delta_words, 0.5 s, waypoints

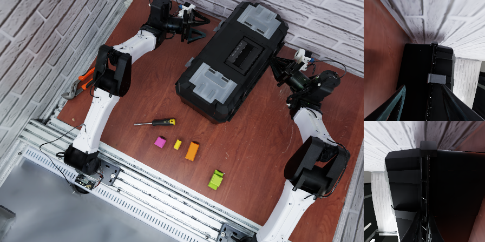R 322 646 374, -69 2 73, 0 100 -2, 12. L 85 671 524, 99 9 -6, 10 -99 11, 64. Camera 754, -1 97 22, 100 1 0

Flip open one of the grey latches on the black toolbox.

R right 0 close 12 L up 17 away 5 tipaway 5 ccw 1 tipright 2 open 1
